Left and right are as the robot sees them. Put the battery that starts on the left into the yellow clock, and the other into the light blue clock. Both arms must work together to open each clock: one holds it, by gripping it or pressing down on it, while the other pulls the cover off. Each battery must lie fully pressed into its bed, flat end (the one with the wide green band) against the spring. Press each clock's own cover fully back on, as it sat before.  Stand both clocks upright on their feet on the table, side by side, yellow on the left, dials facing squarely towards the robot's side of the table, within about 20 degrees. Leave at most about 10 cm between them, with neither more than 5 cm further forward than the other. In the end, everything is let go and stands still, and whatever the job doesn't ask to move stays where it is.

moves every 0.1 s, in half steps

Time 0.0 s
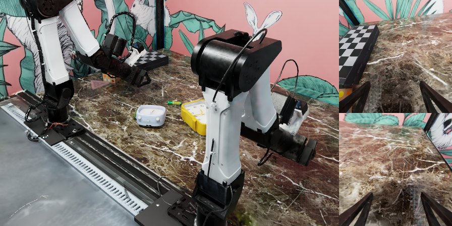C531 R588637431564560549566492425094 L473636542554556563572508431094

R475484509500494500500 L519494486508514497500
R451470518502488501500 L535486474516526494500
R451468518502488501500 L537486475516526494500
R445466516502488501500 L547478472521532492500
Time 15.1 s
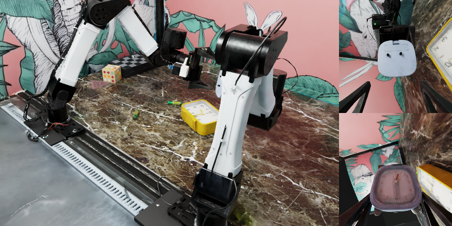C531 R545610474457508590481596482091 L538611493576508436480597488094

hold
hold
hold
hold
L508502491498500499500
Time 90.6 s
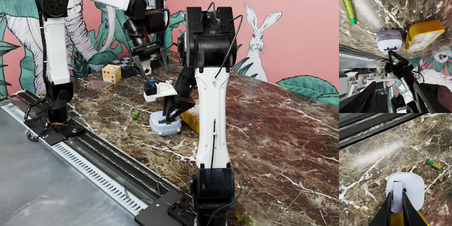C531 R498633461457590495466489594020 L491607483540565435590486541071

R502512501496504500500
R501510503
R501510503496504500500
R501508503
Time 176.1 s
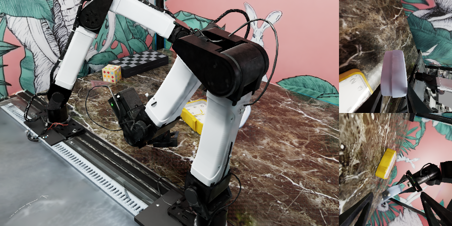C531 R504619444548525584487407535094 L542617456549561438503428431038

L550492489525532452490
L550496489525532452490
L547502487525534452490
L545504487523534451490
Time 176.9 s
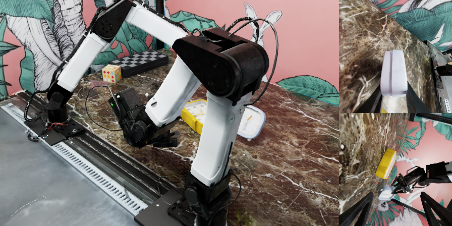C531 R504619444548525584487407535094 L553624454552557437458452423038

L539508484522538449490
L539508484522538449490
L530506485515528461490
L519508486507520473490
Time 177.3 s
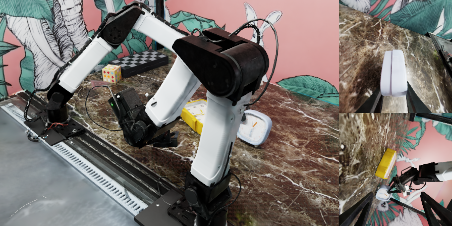C531 R504619444548525584487407535094 L557629454553554435440469426038

L510504487503512482490
L507502488499510487490
L505504489498508490490
L502508490499506493490
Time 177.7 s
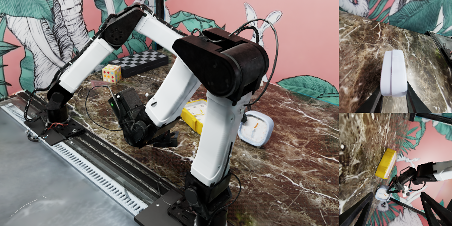C531 R504619444548525584487407535094 L559630453554552434437473427038

L500506489498506495490
L498508490497504497490
L498514490
L496518489
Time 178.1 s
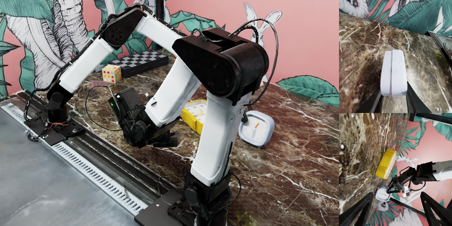C531 R504619444548525584487407535094 L559630453555551434436475427038

L496524489
L495528491
L495528491
L493528491
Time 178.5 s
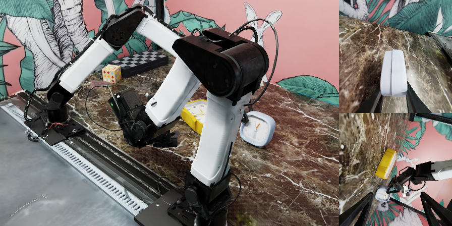C531 R504619444548525584487407535094 L560630453556550433435476428038

L491528492
L490528493498502506490
L490528493498502506490
L490526493498502506490
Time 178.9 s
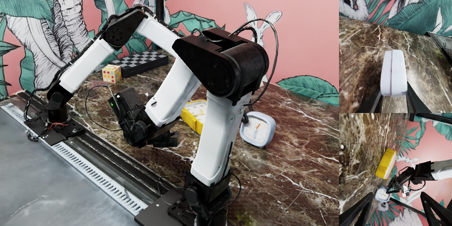C531 R504619444548525584487407535094 L560630453556549433435476428038

L490526493499502506490
L489526495499502508490
L491524496501500509490
L490524498501500509490
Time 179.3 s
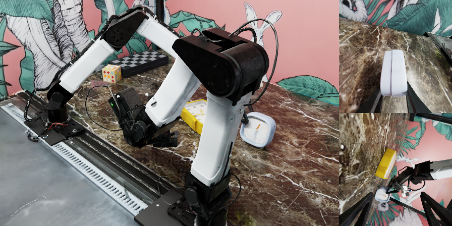C531 R504619444548525584487407535094 L560630452556548432434476429038

L490522498501500509490
L490522498501500509490
L490522498501500509490
L490522498501500509490
L492520499501500509490
L492520499501500507490
L494518499501500507490
L494518499501500507490
L494518499501500507490
L494518499501498507490
L494518499501498507490
L494518499501498507490
L494518499501498507490
L494518499501498507490
L494518499501498507490
L494518499501498507490
R506498501500504515500 L496508500500500504490
R513494499502508531500 L500496500500500500490
R520492500501510544495 L500498500500500500535
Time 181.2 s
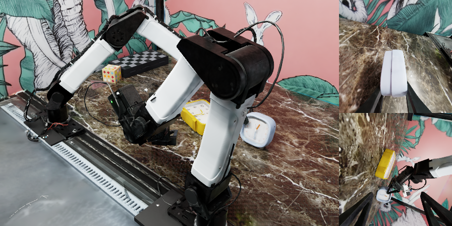C531 R505617444547527584496406533093 L559631452555548432434475429044

R522500499498510549495 L500498500500500500535
R523510497496508550495 L489476521500500496522
R521514496493508551500 L490420548500500480500
R519514495495508552500 L478410560500498480500
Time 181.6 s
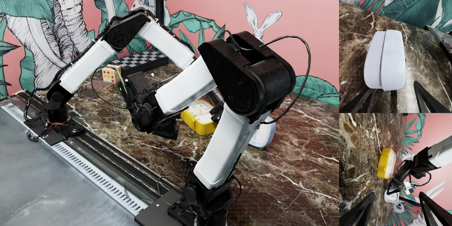C531 R509614444545537582522407530087 L553638452549553431435469431072

R516510498496508555500 L478400567500498480500
R514510497496508555495 L497398558501498477500
R512508497496510555495 L515396537502500470500
R510506498496510555495 L524394521501500468500
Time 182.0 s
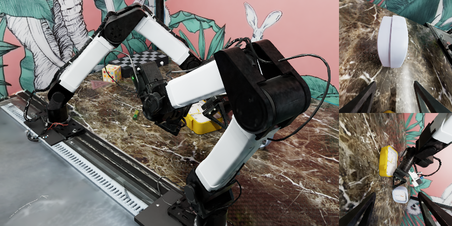C531 R512613443539547579547416526082 L548639458547556431438466430072

R510506498496510555500 L528394516502500466500
R510508498498510556500 L530394515502500466500
R508506497498510556500 L532394516502500466500
R507504499500510555495 L530396515501500468500
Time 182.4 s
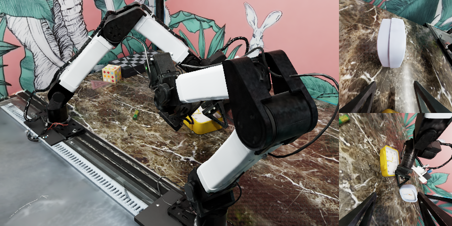C531 R516612443533555577569430520080 L548636458548555431437467430072

R504502500500510555495 L529404513500500470500
R504500500502510557494 L516418509502492479500
R504498500502510557500 L501442503506484492500
R504496502502512557500 L485468500508476508495
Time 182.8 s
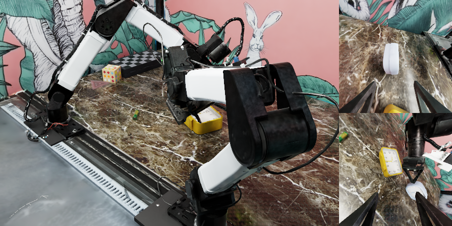C531 R520610443526560576586450511073 L550623460556550434436475427071

R499496502502510555500 L478490501510470517495
R493500501502504542500 L486508503508474517500
R493500501502504540495 L485516500507474518500
R495498502501504538495 L484520502507474518500
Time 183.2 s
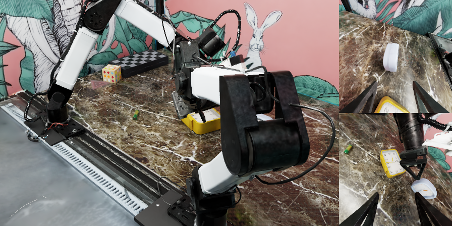C531 R521610442518563575595468504070 L547621461559555441445474420068

R499496502501506538500 L481520503507474518500
R498494504504504537500 L483514504508476517495
R497492503505504535500 L483514504508476517495
R496492505505504535500 L481518503508476517500
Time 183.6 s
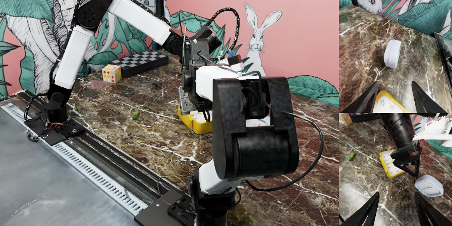C531 R523609442514565575598483497069 L544620461561560449454474415064

R494494504502502531500 L480522502507478518500
R491494505503498523500 L486522503506482516500
R489494504502496516500 L491522505503486512500
R489496504502494510500 L494522504502490510500
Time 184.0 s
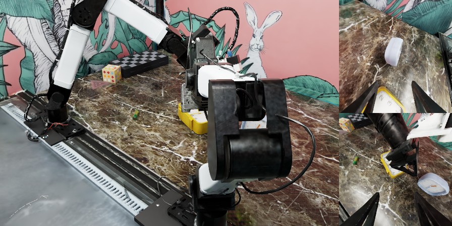C531 R523608442509565575600492495069 L543620461562563453460474412064

R492498503501496507500 L493522501502492510500
R494496504502496505500 L495518502503494508500
R496496505502496505500 L493518501503494508500
R496496505 L494516499502496505500
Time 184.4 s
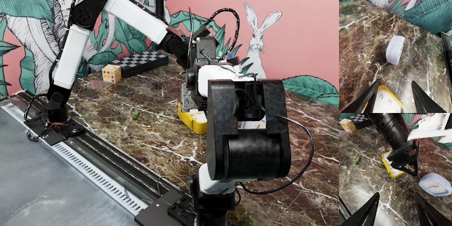C531 R523608442507566575600494496069 L542622461562565455462474411064

R498496506 L496512498
R496496505 L498506499
R498496504
R500496504
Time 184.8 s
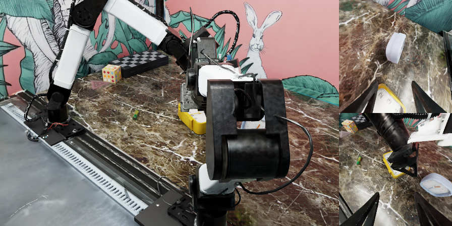C531 R522608442506565575600495497069 L542623461561566456464474411064

R501496503
R501496503
hold
hold
hold
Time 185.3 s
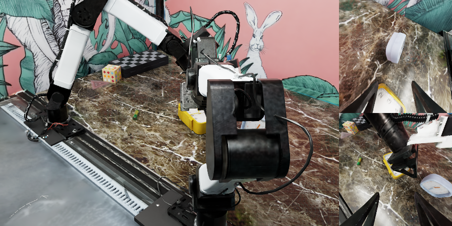C531 R522608443506565576600495497069 L542623461561566456464474411064

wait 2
R508498501501506513495 L491500501502492505500
R513494499503512529495 L480502500506482511500
R515490500504516541495 L470504500509474515494
R510488498505514550500 L464502502510470517494
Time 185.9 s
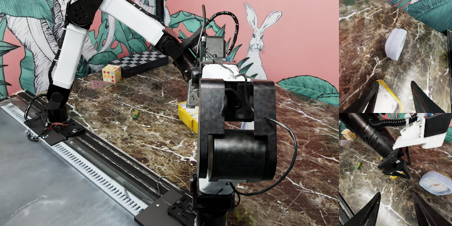C531 R526607443504564576599506489062 L539623460561569461470475408060

R503486497506512553500 L464506508509466519494
R501486498505512554500 L463510515510464522500
R497488497504510556495 L462516517509464524495
R497488497503510558495 L461516516511464524500
